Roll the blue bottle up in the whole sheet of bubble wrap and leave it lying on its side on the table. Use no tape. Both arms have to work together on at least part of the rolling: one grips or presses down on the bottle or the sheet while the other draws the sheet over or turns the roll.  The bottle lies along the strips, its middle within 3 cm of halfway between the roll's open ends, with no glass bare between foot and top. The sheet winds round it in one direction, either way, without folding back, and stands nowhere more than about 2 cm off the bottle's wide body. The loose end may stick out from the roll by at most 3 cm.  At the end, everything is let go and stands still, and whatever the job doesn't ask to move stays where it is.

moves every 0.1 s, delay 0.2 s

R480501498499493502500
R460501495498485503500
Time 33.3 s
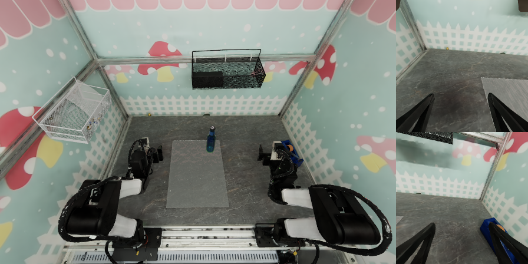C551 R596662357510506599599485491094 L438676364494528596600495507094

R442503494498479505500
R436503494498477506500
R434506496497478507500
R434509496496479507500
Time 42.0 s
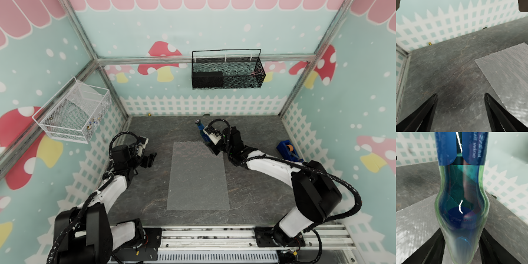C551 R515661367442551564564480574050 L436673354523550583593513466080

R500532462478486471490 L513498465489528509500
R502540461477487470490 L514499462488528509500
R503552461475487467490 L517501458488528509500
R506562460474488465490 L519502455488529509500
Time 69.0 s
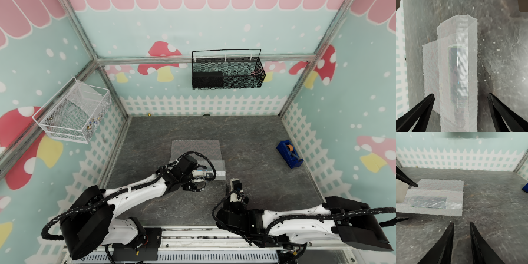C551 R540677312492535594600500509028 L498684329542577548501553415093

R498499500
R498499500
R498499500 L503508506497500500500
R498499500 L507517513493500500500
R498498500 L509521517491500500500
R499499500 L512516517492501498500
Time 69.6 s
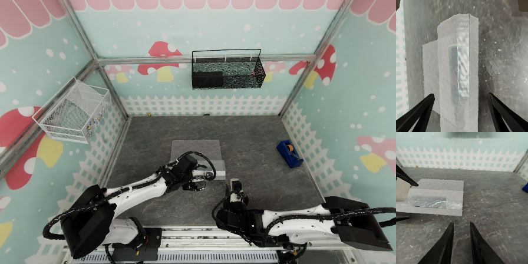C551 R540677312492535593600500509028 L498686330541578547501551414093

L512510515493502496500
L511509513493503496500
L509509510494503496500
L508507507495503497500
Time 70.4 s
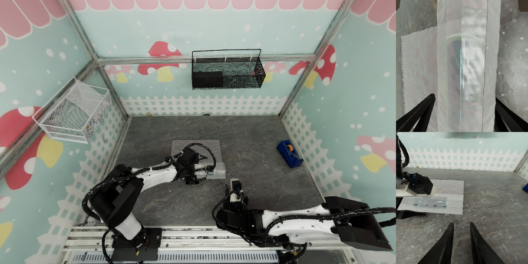C551 R540677312492534593600500509028 L500696338541583537504539408089

L501503497508503501477
L500502497510502502480
L500501495513502502471
L499500497515502503480
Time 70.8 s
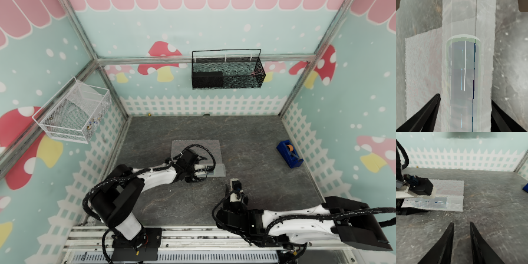C551 R540677312492534593600500509028 L501696338543581540504543410067

L498501497511502503487
L497504496506502503489
L497505496502502503489
L497505495501502503489
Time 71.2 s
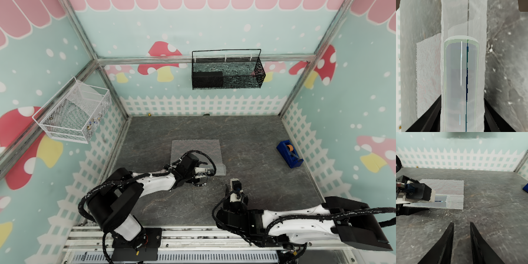C551 R540677312492534593600500509028 L501695339543575550504554416054

L497505494500501503490
L497505494500501503490
L497505494499501503490
L497505494499501503490
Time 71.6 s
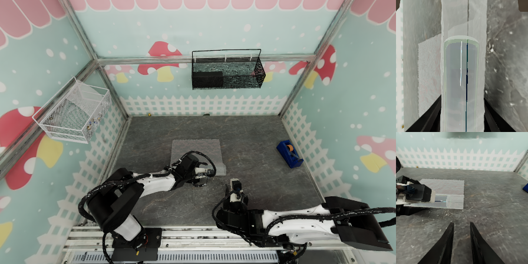C551 R540677312492534593600500509028 L501695339543574552504556417054

L497505494498501503490
L497505494498501503490
L497505494498501503490
L497505494498501503490
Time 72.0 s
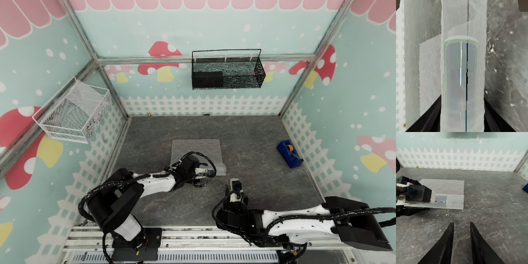C551 R540677312492534593600500509028 L501695339543573553504557418054

L496505495497501502490
L496505495497501502490
L497505496498501502490
L497504497
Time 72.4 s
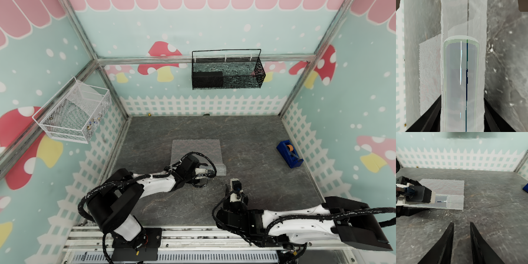C551 R540677312492534593600500509028 L501695339543573553503557418054

L497504497
L498504498
L498504498
L498504498
L498504498
L498499486497500501490
L499494473496500501490
L499490466493500501490
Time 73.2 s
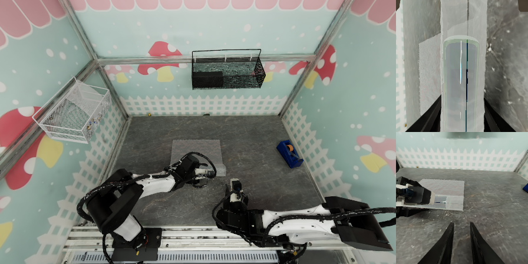C551 R540677312492534594600500509028 L501695338543574552502557418054

L501486467492499500490
L502483479490498499490
L504479489490496497490
L507476501485496495490
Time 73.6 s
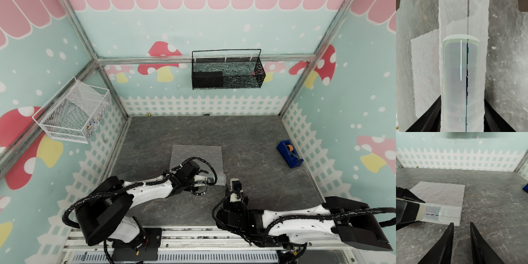C551 R540677312492534594600500509028 L499695326541581543497548412054

L510473509481496494490
L513471516473495492490
L517469523467495491490
L519470523464495490490
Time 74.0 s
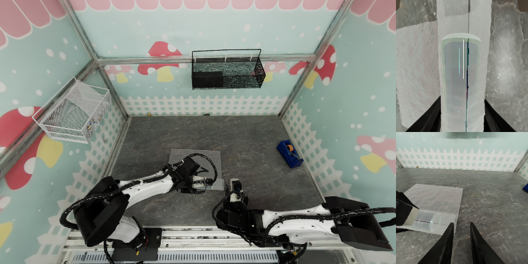C551 R540677312492534594600500509028 L496695320535591523497526403054

L520470520464497489490
L521472514463498488490
L520474508461499487490
L520476505460498487490
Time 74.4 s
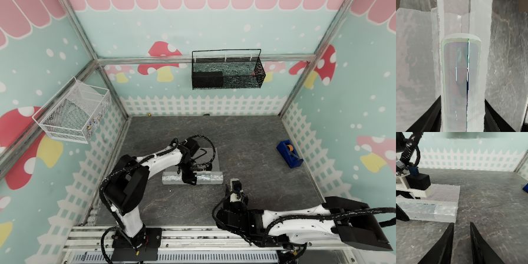C551 R540677312492534594600500509028 L496693325533594486504484401054

L517478502459497488490
L513481498464496490490
L511485495469496492490
L511491493479496493490
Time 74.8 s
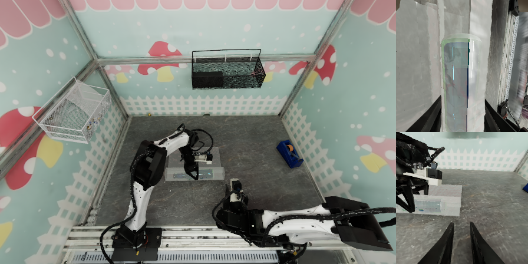C551 R540677312492534594600500509028 L498692329537580452503447415054

L510494494486496494490
L509496494491496495490
L510499496493496495490
L510501495494496495490
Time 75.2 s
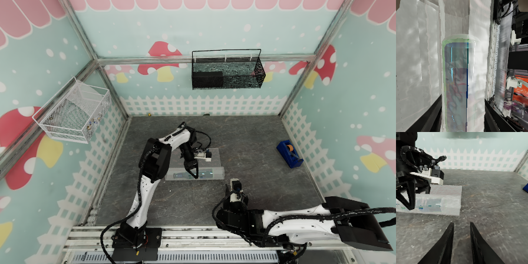C551 R540677312492534594600500509028 L498691329539569439503433425054

L510502493495496495490
L510503491496496495490
L511504492499496495490
L511505498505497496490
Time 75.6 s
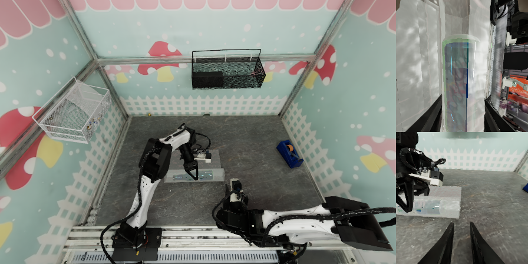C551 R540677312492534594600500509028 L498691326540565436504429430054

L512508504510498496490
L513508510511498496490
L513508514510498496490
L512507516509498496490
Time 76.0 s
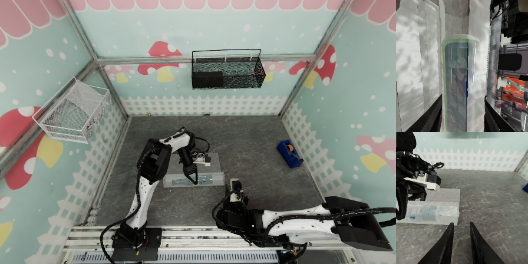C551 R540677312492534594600500509028 L498691320541562433504426433054

L512507516509498496490
L512507516509498496490
L512507516509498496490
L512507516509498496490
L512507516509499496490
L510507516509499496490
L508506515508499496490
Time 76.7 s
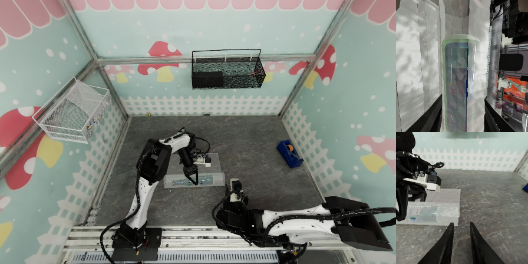C551 R540677312492534594600500509028 L499691320541563434505426432054

L507506514508499496490
L506506514508500496490
L506506514507500496490
L506506513507500496490
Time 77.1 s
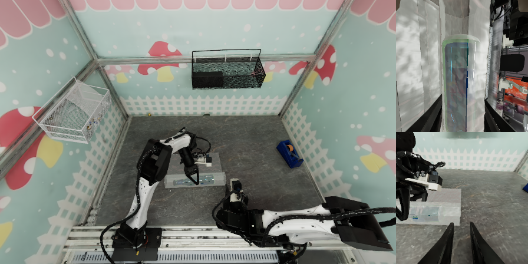C551 R540677312492534594600500509028 L499692320542564435505427432054

L505506513507500496490
L505505512507500496490
L504505511506500496490
L504504510506500496490
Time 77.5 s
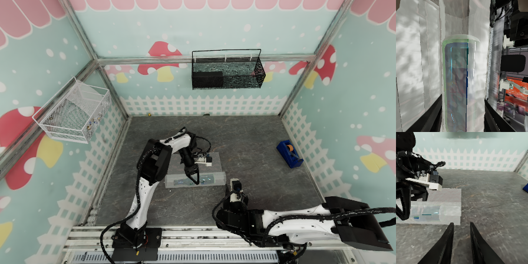C551 R540677312492534594600500509028 L500692321542564436505428431054

L503504510505500496490
L503504509505501496490
L503504509505501496490
L503503509505501496490
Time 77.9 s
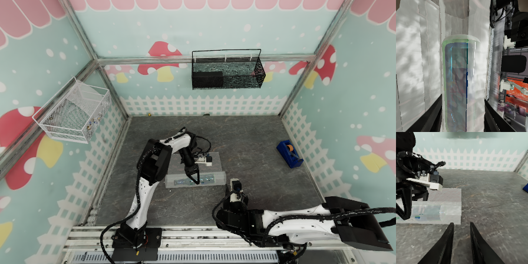C551 R540677312492534594600500509028 L500692321542565436506428431054

L503503508505501497490
L503503508505501497490
L502503507504501497490
L502503506504501497490
L502502505503501497490
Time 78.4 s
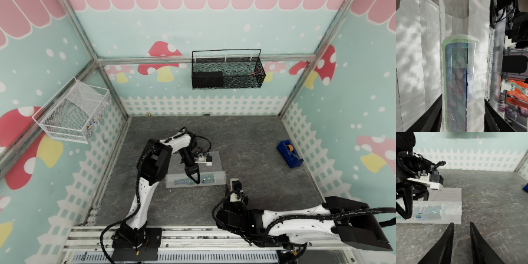C551 R540677312492534594600500509028 L500692322543565437506429430054

L502502504503501497490
L501501504503501497490
L501501502502502497490
L501501502502502497490
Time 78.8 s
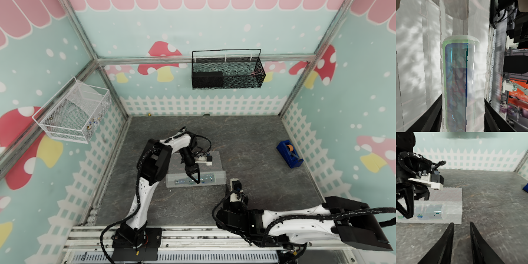C551 R540677312492534594600500509028 L501693323543566438506430429054

L502501502502502497490
L501500502502502497490
L501501501502502497490
L501500501502502498490
L502500501501502498490
L501501501501501498490
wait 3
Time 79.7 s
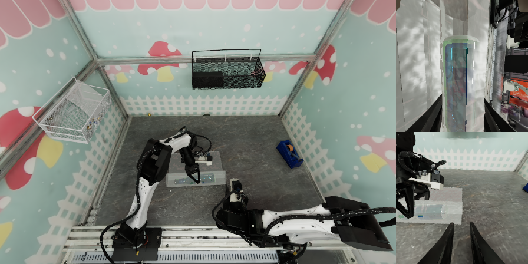C551 R540677312492534594600500509028 L501693323543567439505431428054

hold
hold
hold
hold
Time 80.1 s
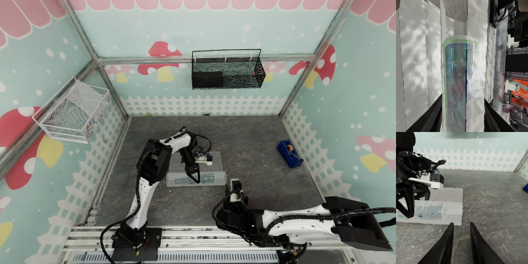C551 R540677312492534594600500509028 L501693323543567439503431427054

hold
hold
hold
hold
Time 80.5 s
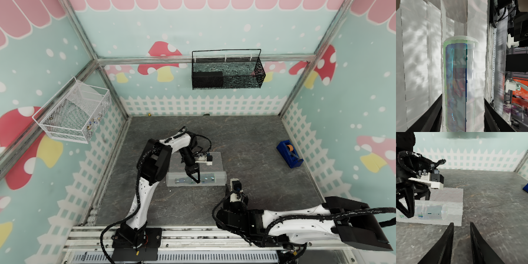C551 R540677312492534594600500509028 L501693323543567439502432427054

hold
hold
hold
hold
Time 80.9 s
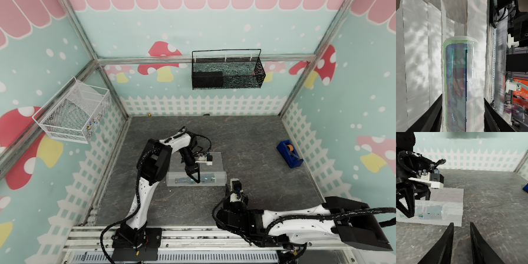C551 R540677312492534594600500509028 L501693324544566440502432427054

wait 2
R504500507500493500500 L499500498
R509500515499487499500 L499500498
R512501520499482499495 L499500498
R505498522499478498495 L499500498
R497499520499474498494 L499500498
R495499518500472497500 L499500498
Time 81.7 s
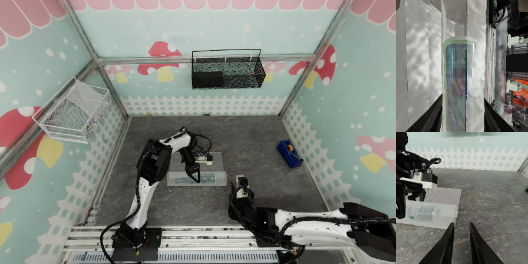C551 R547678316485536592599502515025 L501693324544566440502432427054

R494500516500470497495 L498500498
R493501513500469498500 L498500498
R492502512500468498495 L498500498
R491503510500467499500 L498500497
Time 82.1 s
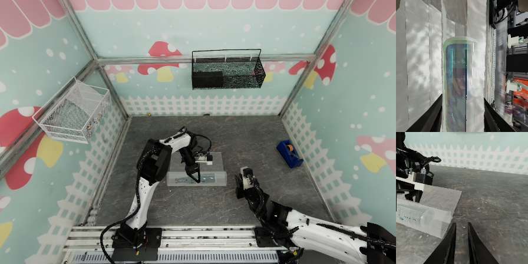C551 R552678325472538588595501530018 L501693324544566440502432427054

R490504508500467499494 L498500498
R490504507501467500500 L498500498
R489504508502466502500 L498500498
R489499511505467504500 L499500498
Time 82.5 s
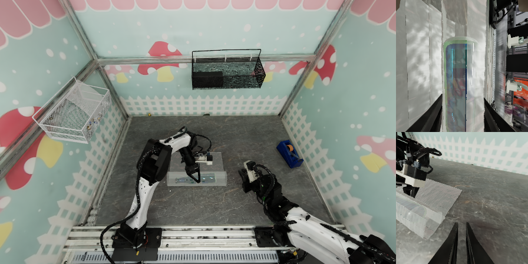C551 R558682331458544579589501546012 L501693324545566440502432427054

R490498514507468504500
R492499514509469504500
R495502514509470504489
R498507513509471504489
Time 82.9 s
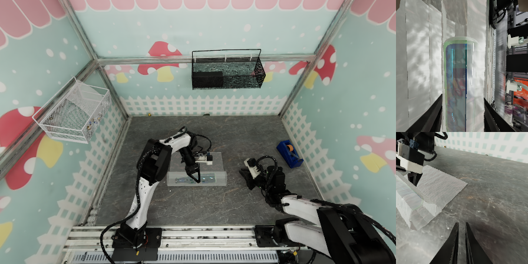C551 R560689336442549565577507564011 L501693324545566440502432427054

R495502506508477503500
R492497499508483503500
R491493493506488503500
R493495493503492503500
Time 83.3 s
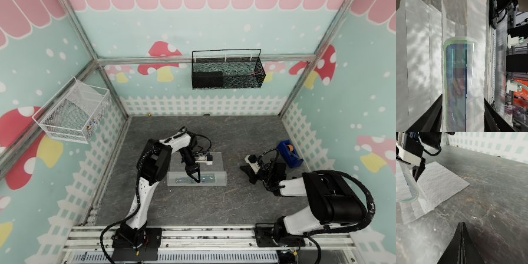C551 R562692342430546554563505577000 L501693324545566440502432427054

R495497495502494503500
R496497496501495503500
R497498497501496502500
R498500498
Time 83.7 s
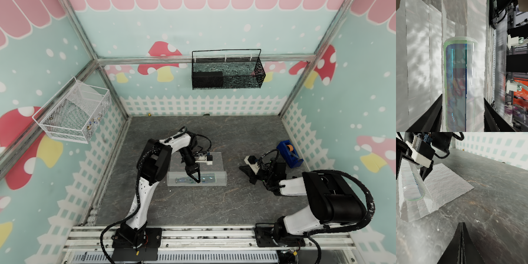C551 R560691341426543551558503581000 L501693324545566440502432427054

L498500499
hold
R502500502 L498500499
R501499502
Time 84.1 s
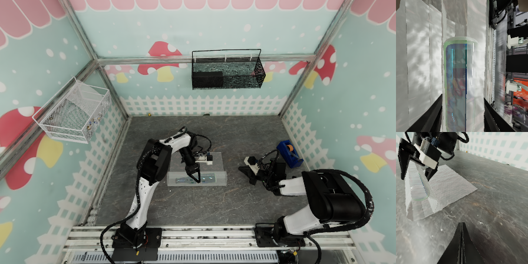C551 R559691340423542549555504583000 L502693324545566440502432427054

hold
hold
hold
hold
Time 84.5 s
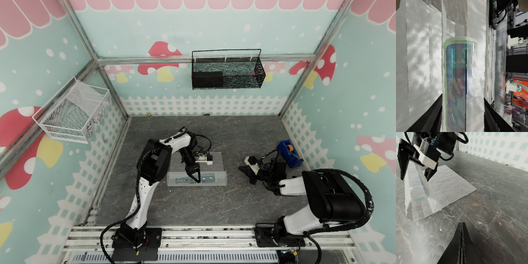C551 R559691341423541549555503583000 L502693324545566440502432427054

L499495500
L499490501
L499484502
L499479502499501500490
L498474501
L497469499497500500490
L497470495496500500490
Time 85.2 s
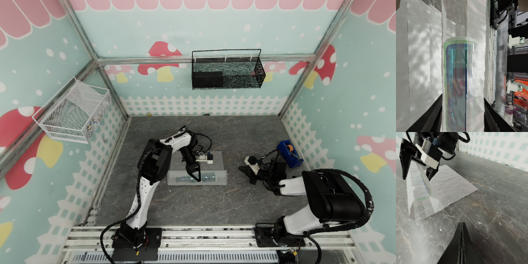C551 R559691341423541549555503583000 L502693326544567441502433426054

L497471493495500499490
L499473492495499498490
L499473492495499498490
L499474492495499498490
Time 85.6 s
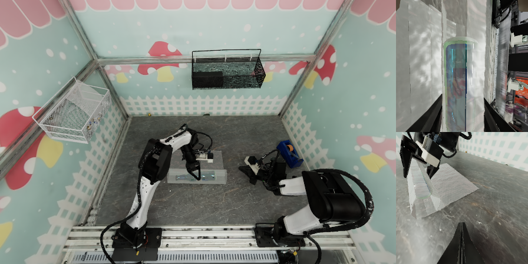C551 R559691341424542550556503583000 L501692327542569441503434425054

L499474492495499498490
L500475492495499497490
L501477493496499497490
L501479493496499497490
